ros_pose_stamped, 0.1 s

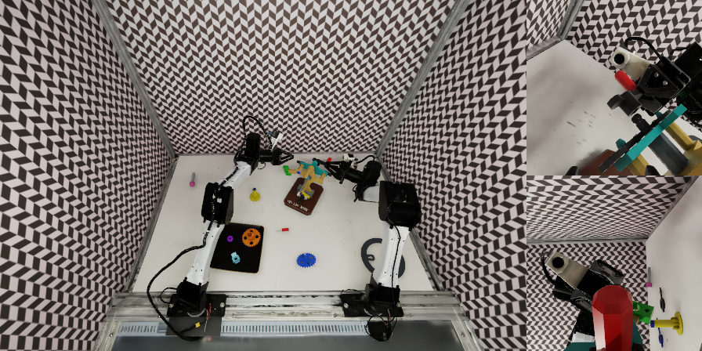R 528 -224 146, 51 86 1, -1 2 -100, 16. L 561 -51 175, 11 -99 -13, -82 -17 55, 37. Camera -120 56 881, 63 1 -78, 0 -100 -2
right_pose: {position: {x: 0.5281, y: -0.2245, z: 0.1457}, orientation: {x: -0.676, y: 0.193, z: -0.184, w: 0.687}}
right_gripper: {position: 0.0156}
left_pose: {position: {x: 0.5611, y: -0.0509, z: 0.1753}, orientation: {x: 0.681, y: -0.319, z: 0.344, w: 0.562}}
left_gripper: {position: 0.0374}

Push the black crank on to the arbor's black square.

right_pose: {position: {x: 0.5274, y: -0.2187, z: 0.1448}, orientation: {x: -0.676, y: 0.190, z: -0.183, w: 0.687}}
right_gripper: {position: 0.0000}
left_gripper: {position: 0.0382}
